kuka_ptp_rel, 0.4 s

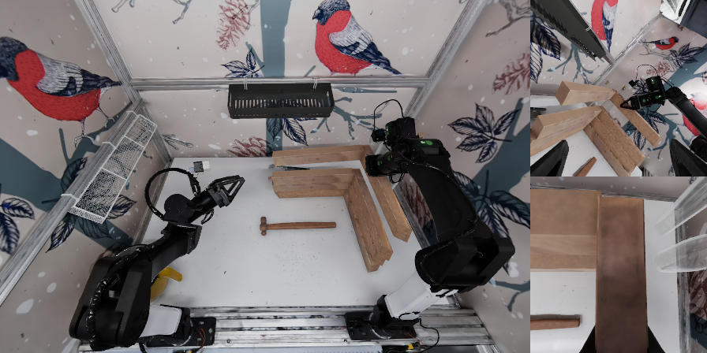R joints -3 98 105 -65 4 -6, 423 -338 257, 52 -9 -85, 0 -99 11, 30. L joints -8 84 36 68 48 -60, 353 122 301, 51 -83 22, -68 -23 69, 94. Camera -51 48 798, 64 -1 -77, -3 -100 -1

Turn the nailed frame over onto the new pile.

R: PTP_REL {A1 -0.07, A2 -0.07, A3 0.11, A4 0.01, A5 -0.04, A6 0.02}
R: GRIP(0.0)
L: PTP_REL {A1 -0.01, A2 0.05, A3 -0.09, A4 -0.46, A5 0.05, A6 -0.03}
L: GRIP(94.4)
